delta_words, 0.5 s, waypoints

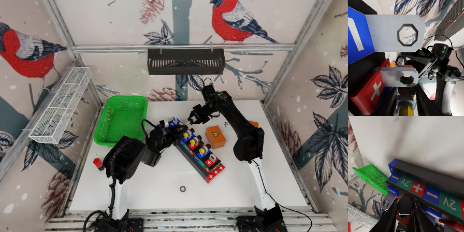R 94 761 598, -60 80 6, 55 47 -70, 26. L 54 748 534, 79 2 62, 2 -100 1, 32. Camera 887, 0 77 64, 100 0 0

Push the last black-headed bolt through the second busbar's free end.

R left 8 up 14 near 5 tipaway 3 tipright 1 close 26 L right 0 close 10
